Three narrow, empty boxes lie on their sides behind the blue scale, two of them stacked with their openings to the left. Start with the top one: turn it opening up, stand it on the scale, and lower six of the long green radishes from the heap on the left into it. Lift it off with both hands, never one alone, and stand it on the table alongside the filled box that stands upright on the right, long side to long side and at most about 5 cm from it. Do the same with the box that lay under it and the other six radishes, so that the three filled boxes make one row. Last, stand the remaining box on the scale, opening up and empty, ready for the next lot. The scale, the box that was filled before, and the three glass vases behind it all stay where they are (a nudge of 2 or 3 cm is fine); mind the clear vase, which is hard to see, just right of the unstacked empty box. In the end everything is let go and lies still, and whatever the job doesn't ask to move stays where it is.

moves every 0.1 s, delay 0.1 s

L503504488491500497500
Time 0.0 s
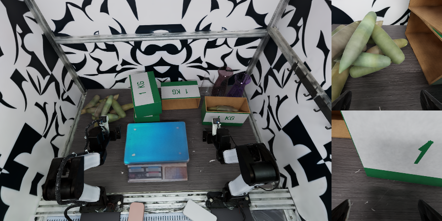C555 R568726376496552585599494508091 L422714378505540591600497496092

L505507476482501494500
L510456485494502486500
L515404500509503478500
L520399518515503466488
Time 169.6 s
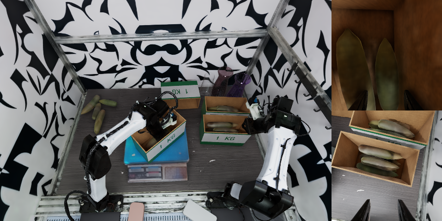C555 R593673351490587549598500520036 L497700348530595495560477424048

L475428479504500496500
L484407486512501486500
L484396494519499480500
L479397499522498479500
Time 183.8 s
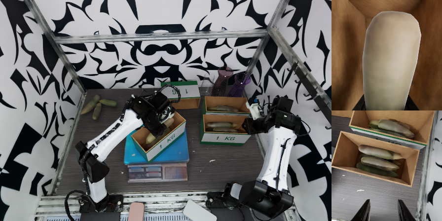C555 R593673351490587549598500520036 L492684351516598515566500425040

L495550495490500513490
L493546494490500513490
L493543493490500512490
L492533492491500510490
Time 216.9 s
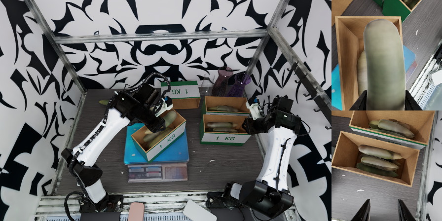C555 R593673351490587549598500520036 L495666349544588516559485421045

L507509507503500497490
L513517513507500494490
L511538510505500495490
L508551507503500497490
L506551506501500499490
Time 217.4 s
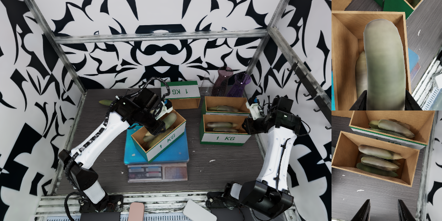C555 R593673351490587549598500520036 L495674349545588518559486421045

L506545506
L505533506502500498490
L503528503501500499490
L503515503
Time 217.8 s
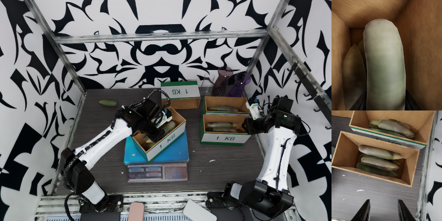C555 R593673351490587549598500520036 L495689348542589515559485421045

L503509503
L502508502
L502508502
L501508501
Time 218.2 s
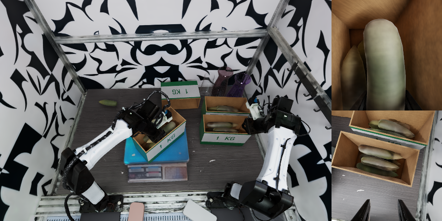C555 R593673351490587549598500520036 L495690349544589516559486421045

L501509501
L501508500
L501508500
L501508500
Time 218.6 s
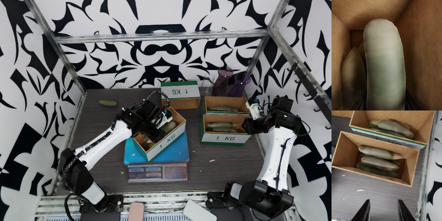C555 R593673351490587549598500520036 L495690349544588517559486421045

L500508500
L501507500499500501514
L500507500498500501507
L500507500498500501506
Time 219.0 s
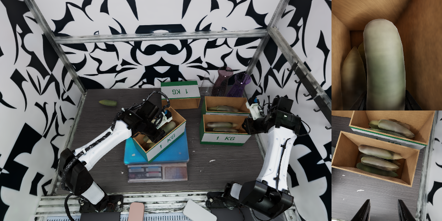C555 R593673351490587549598500520036 L496690349545588518559486420050

L499506499
L499506498498500502500
L498506498
L498503498
